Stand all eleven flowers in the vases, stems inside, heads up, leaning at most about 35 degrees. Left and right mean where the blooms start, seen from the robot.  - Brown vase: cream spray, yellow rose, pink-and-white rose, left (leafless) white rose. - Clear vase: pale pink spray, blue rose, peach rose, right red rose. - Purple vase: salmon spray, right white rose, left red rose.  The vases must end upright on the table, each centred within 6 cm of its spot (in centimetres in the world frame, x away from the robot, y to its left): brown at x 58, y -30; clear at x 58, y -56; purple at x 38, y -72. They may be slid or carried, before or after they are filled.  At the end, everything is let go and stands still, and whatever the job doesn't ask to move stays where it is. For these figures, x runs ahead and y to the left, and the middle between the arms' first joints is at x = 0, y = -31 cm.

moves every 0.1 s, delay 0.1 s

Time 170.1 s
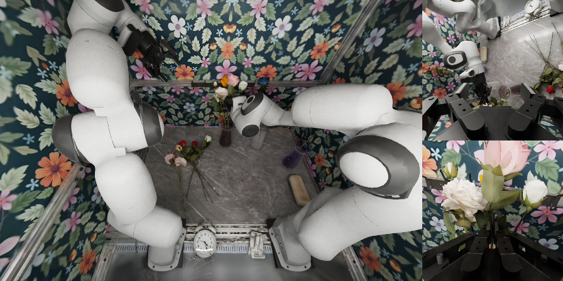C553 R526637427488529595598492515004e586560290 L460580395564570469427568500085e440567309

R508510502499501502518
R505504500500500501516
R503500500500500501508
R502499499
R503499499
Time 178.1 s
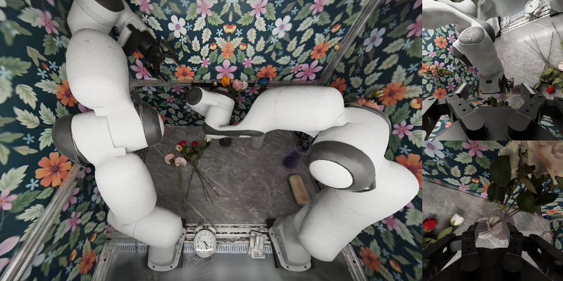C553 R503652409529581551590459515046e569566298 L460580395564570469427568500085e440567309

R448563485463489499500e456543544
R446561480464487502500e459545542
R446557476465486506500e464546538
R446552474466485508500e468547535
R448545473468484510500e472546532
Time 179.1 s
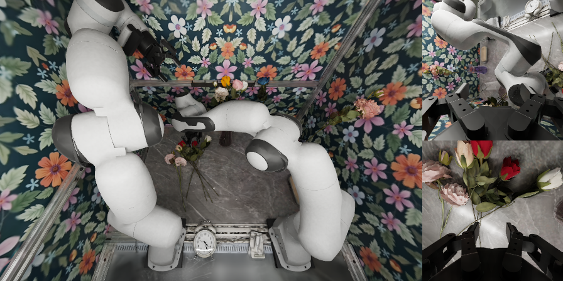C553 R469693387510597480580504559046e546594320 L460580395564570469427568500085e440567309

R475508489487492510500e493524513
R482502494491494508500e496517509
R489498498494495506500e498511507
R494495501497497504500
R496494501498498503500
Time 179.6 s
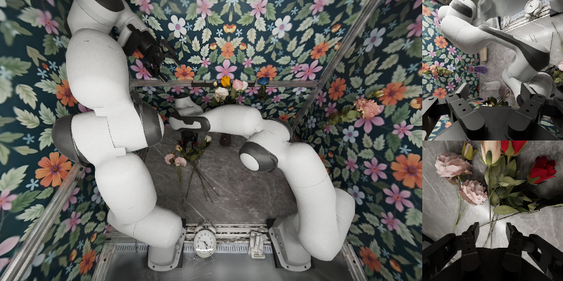C553 R462697383504595469575518563046e543601323 L460580395564570469427568500085e440567309

R497494501498498502500
R497494501498498502500
R498495501498498502500
R498496501
R499498501
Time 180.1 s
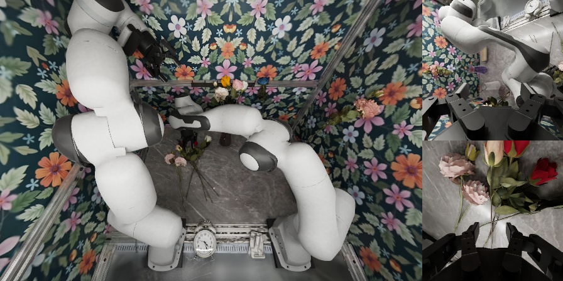C553 R462696383503595468574520564046e543601324 L460580395564570469427568500085e440567309

hold
hold
hold
hold
hold
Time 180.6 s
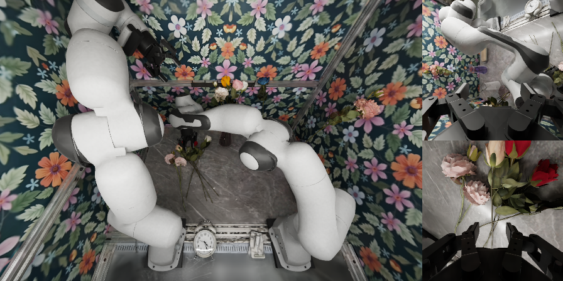C553 R461696383502594467573521565046e543602324 L460580395564570469427568500085e440567309

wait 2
R500514495499500498475
R499528491497499497475
R498532490497499496479
R497540489496499496488
R496543488496499495500
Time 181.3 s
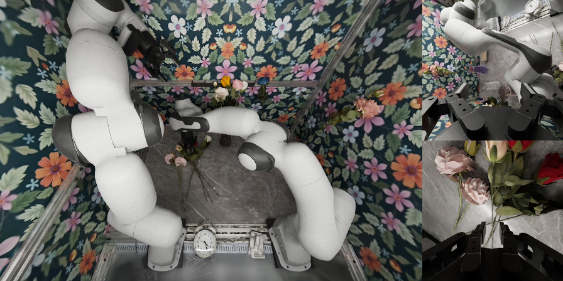C553 R462702381504593464573522564023e542605325 L460580395564570469427568500085e440567309

R496537490497499496500
R495534491498499496500
R496529493499499497500
R496524494499500497500
R497516496
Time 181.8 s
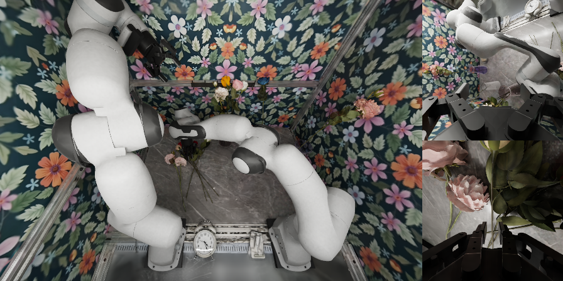C553 R461716376509591459573522565021e539614327 L460580395564570469427568500085e440567309

R498513496
R498511496
R498510496
R498511496
R498511496
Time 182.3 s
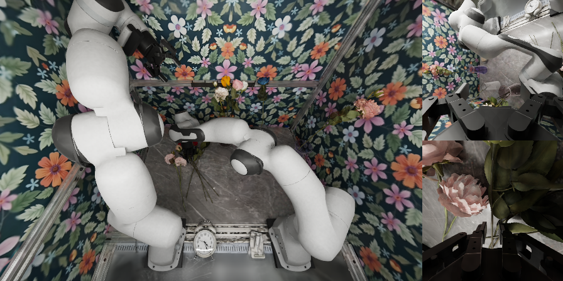C553 R461721375510590458573522565021e538617327 L460580395564570469427568500085e440567309

R498512497
R498512497
R498511497503501500500
R498509498503501500500
R498507499503501500500
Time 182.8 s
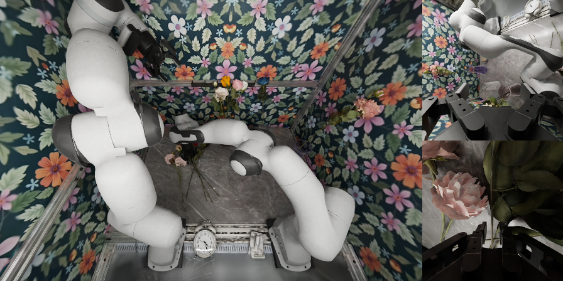C553 R462723373511590457573522565021e537619327 L460580395564570469427568500085e440567309

R498505500503501500500
R498504501503501500500
R498504501503501500500
R497504501503501500500
R498504500503501500500
R500503500
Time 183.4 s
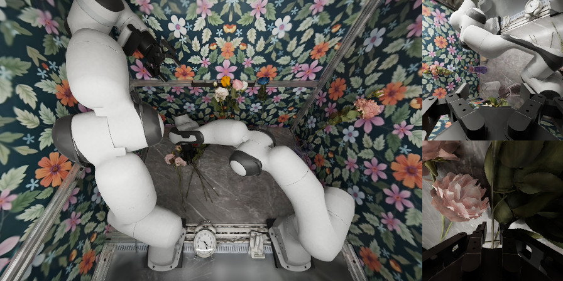C553 R461724373510590458573522565021e537619327 L460580395564570469427568500085e440567309

R501502500
R503500501
R503499501
R503499501
R503499501
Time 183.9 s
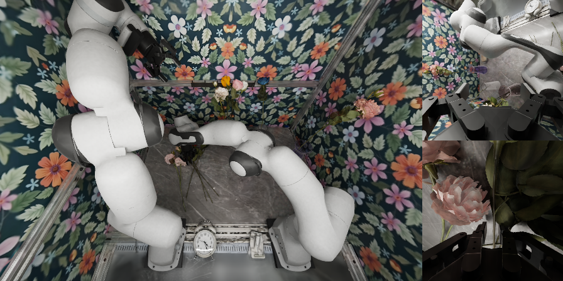C553 R460725373510590459574521564021e537619327 L460580395564570469427568500085e440567309

R503499501
R503499501
R503499501
R502499501
R501499500
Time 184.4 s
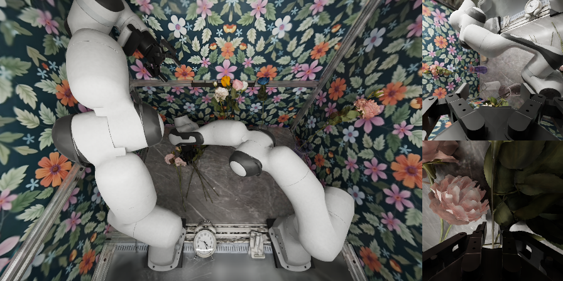C553 R461725373510591459574520564021e537618327 L460580395564570469427568500085e440567309

hold
hold
hold
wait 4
R500499499500500500479
R500499499500500500479
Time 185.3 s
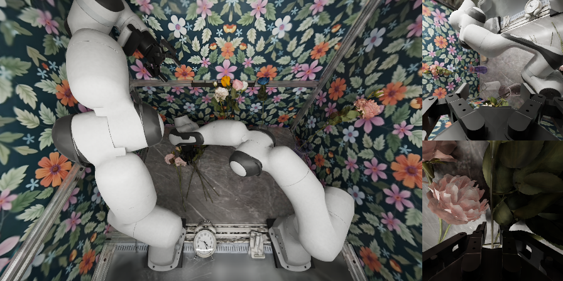C553 R461725373511591460574520565020e537618327 L460580395564570469427568500085e440567309

R500500499500500500482
R500500499500500500491
R500500499500500500495
R499500500500500500495
R499500500500500500495
R499499500
R499487501502500503495
R498475501505500505495
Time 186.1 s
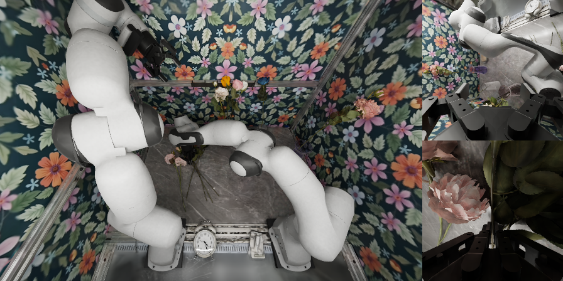C553 R461725373511591460573520565005e537616326 L460580395564570469427568500085e440567309

R502463502508501507495
R507455500510501507495
R523449499512504506495
R538446499514507504495
R554443499516510502495
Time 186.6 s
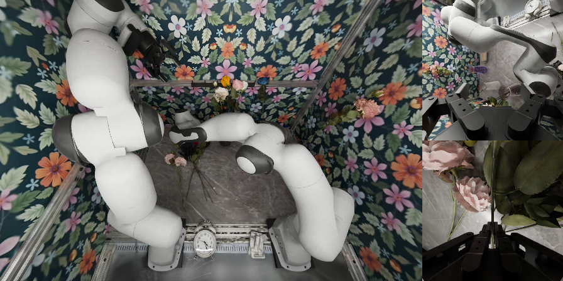C553 R461712375503595470574518565005e542602321 L460580395564570469427568500085e440567309

R565441500518513501495
R569440499519514501495
R569440497519515501495
R568440495519515501495
R565440496519515502495
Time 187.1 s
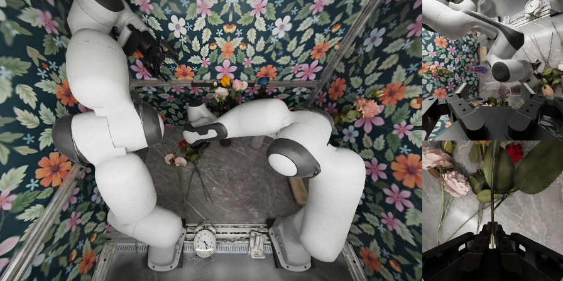C553 R481691378499600493582505557005e558576307 L460580395564570469427568500085e440567309

R563440497519515502495
R562440498519515503495
R560440499519515504495
R559440500519515504495
R558440502519515504495
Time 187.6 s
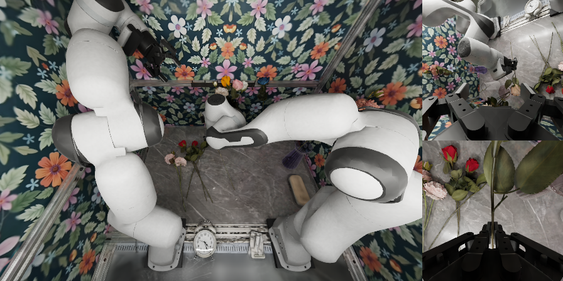C553 R503669379500598518591492541005e579561289 L460580395564570469427568500085e440567309

R558440505519515504495
R558441512520515505495
R558442518520515505495
R558443525521516505495
R557444528521516504495
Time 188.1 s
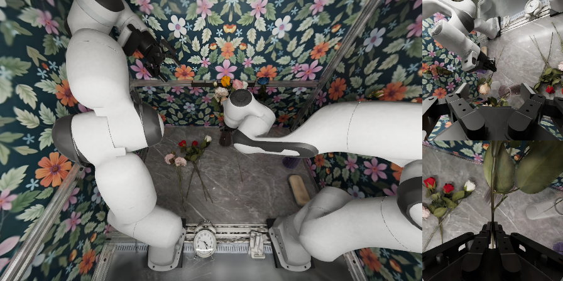C553 R525648382503591542596486523005e598558272 L460580395564570469427568500085e440567309

R555444531521516504495
R554444532521516504495
R537459523515511503495
R522475514509507502495
R508488507504504502495
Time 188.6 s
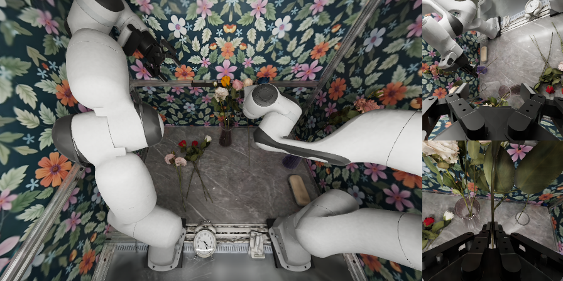C553 R544631391510579561599485503005e606560260 L460580395564570469427568500085e440567309

R501494506502503502495
R500495507501502502495
R501494508
R502494508
R501494507
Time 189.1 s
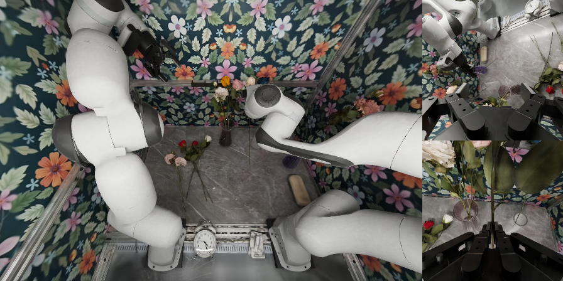C553 R545630391510578562599486501005e607560258 L460580395564570469427568500085e440567309

R499495505
R498497504
R497499503
R498501502
R498502501
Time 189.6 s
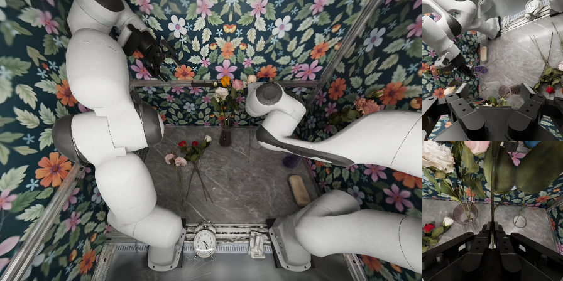C553 R545628392510577563599487500005e606560258 L460580395564570469427568500085e440567309

R499502501
hold
hold
hold
hold
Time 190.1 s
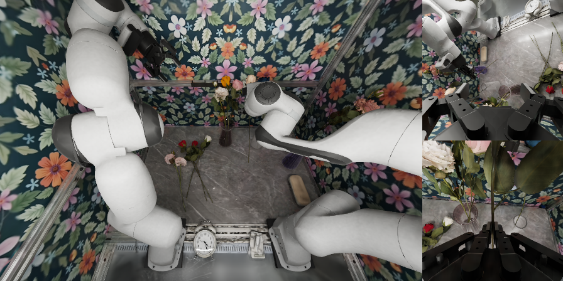C553 R545628393510577563599487500005e606560259 L460580395564570469427568500085e440567309

hold
hold
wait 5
R517485507506504500495
R533470516512509500495
R548455524518512500495
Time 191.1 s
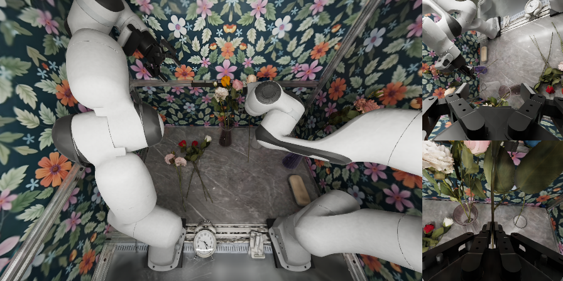C553 R546627394511577563599488498005e605560259 L460580395564570469427568500085e440567309

R554447527521514500495
R555445527522513501495
R552445527523513501495
R550448527523512501495
R548450527522512501495
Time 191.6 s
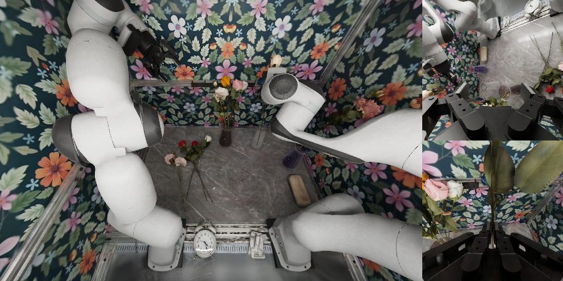C553 R567609404525560576597490477005e604561253 L460580395564570469427568500085e440567309

R540463528519509501495
R534474529516507501495
R522496530510503501495
R513514532506501501495
R505532527503499501495
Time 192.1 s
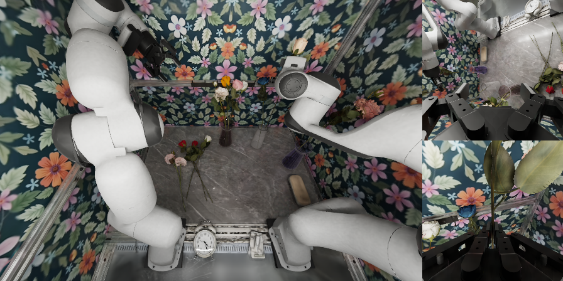C553 R583597413535545582593496463005e600561253 L460580395564570469427568500085e440567309

R500543523
R497549516501497501495
R495552509501497501495
R495547504501497501495
R495548500500497501495
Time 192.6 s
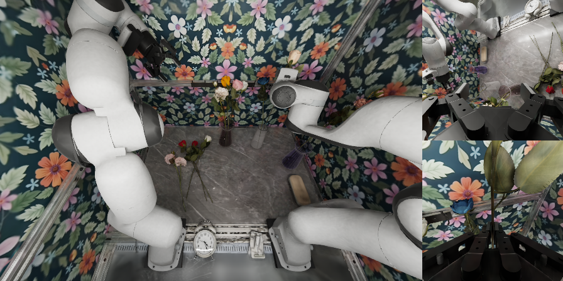C553 R585611420536543583592497461005e597559262 L460580395564570469427568500085e440567309

R496549499500497502495
R496547499499497502495
R498550500498497503495
R499552502497497504495
R499549502497497504495
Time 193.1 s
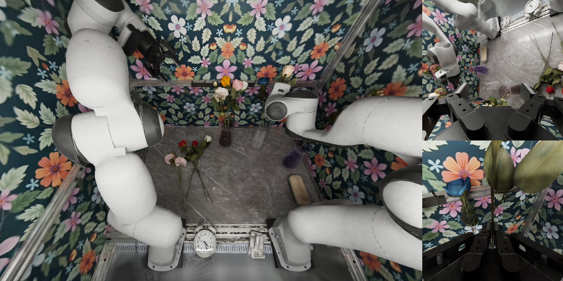C553 R585627420536544582592497461005e596558269 L460580395564570469427568500085e440567309

R500551503495497504495
R501552504495497505495
R501542503495497505495
R501539504495497505495
R501536505496496505495
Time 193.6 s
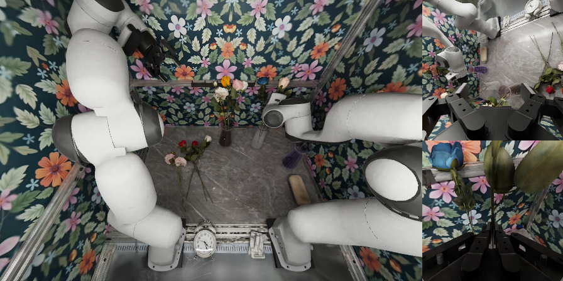C553 R586643421535550580592499461005e594558277 L460580395564570469427568500085e440567309

R499526505497496504517
R498518504498496503517
R497510504499497502516
R497506503499497502507
R497505502499496502500
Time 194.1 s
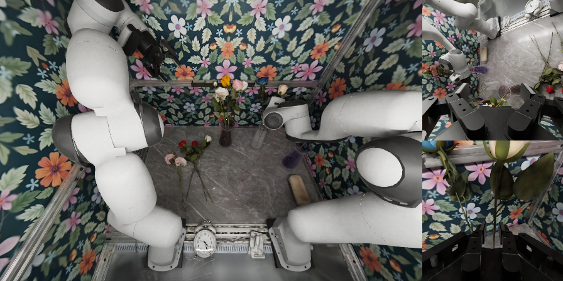C553 R587650422533552578592500461022e594558282 L460580395564570469427568500085e440567309

R497505501499496502500
R492495485499497501500
R488483469
R482476457500498500524
R479472446500497500524
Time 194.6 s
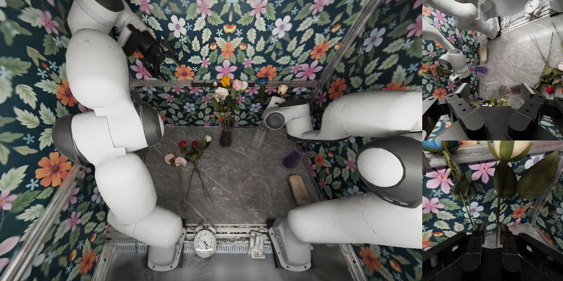C553 R585649421530554579593501464024e594558280 L460580395564570469427568500085e440567309

R480474444500497499521
R481479442500495498512
R480483442499494498500
R479487443499493498500
R477489443499492498500
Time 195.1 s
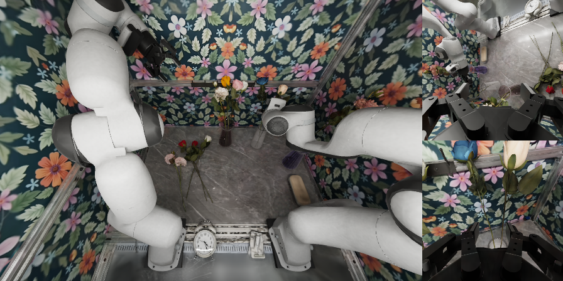C553 R576641407524553581595503470046e597559263 L460580395564570469427568500085e440567309

R477489443499492498500
R477490443499491498500
R477490443499491498500
R477490443500491498500
R479491446500491498500
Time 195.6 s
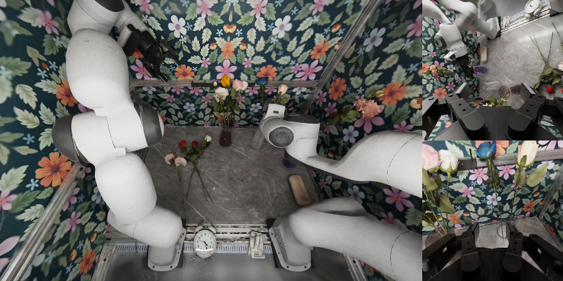C553 R565636392515553583598502480046e602563247 L460580395564570469427568500085e440567309

R487494456500494498500
R491496461500495498500
R494498465499496498500
R495500468499497498500
R497501471499497497500
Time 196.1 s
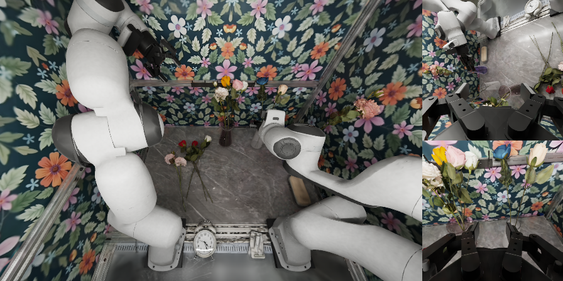C553 R557632380507553585599503490046e609568235 L460580395564570469427568500085e440567309

R499501474499498497500
R501502477499499497500
R502503479499500497500
R503503480499500497500e524515488
R503504481499500497500e524515489
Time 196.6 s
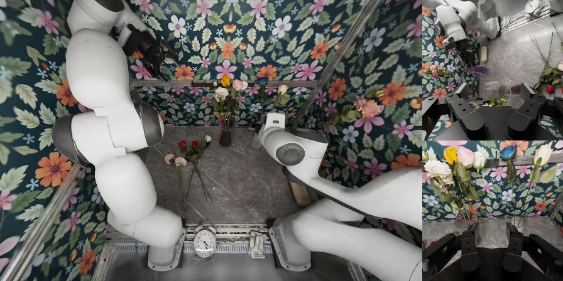C553 R553631375503552585600504494046e613572231 L460580395564570469427568500085e440567309

R502504481499500497500
R504505484
R507506486
R508506489498501498500
R509506490498501498500
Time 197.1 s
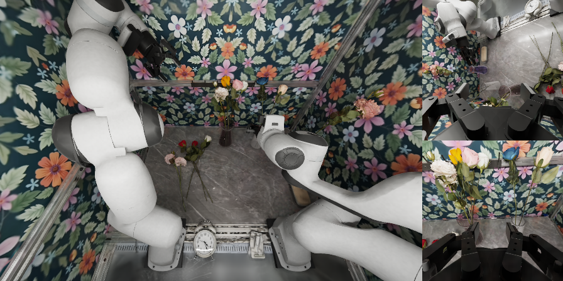C553 R552630373503552586600503495046e616573230 L460580395564570469427568500085e440567309

R508506490498501498500
R508507490498501498500
R507505491
R505503493
R503501496
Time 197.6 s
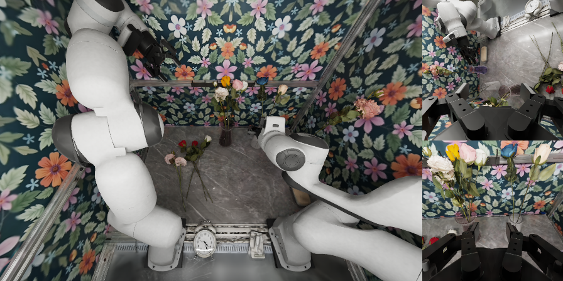C553 R553632371504553585600501494046e618575229 L460580395564570469427568500085e440567309

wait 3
R499500502
R499500502
R499500502
R499500502
R499500502
R499500502
R499500502
R499500502
R499500502
R499499502
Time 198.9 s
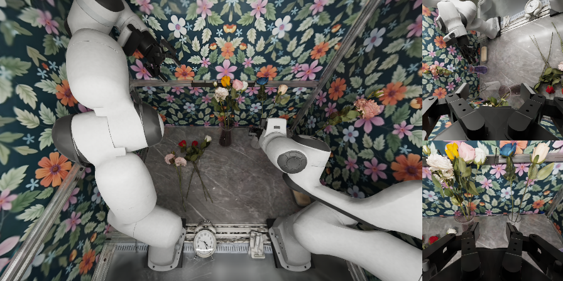C553 R554632370504553585600501494046e620576228 L460580395564570469427568500085e440567309

R499499502
hold
hold
hold
hold
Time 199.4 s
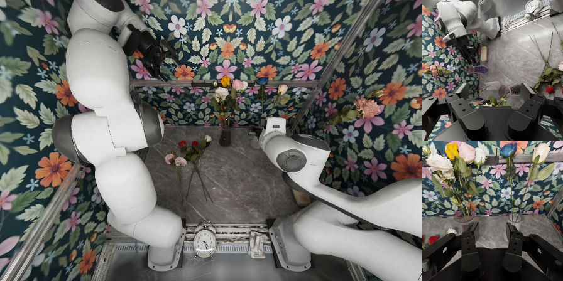C553 R554632370504553585600501494046e619575228 L460580395564570469427568500085e440567309

hold
R500499501e500499501
R498498505498501501500e497495506
R495497510496503501500e493488515
R492497518492505501500e487480526
R487498525489506501500e481472538
R479501531486506501500e474466550
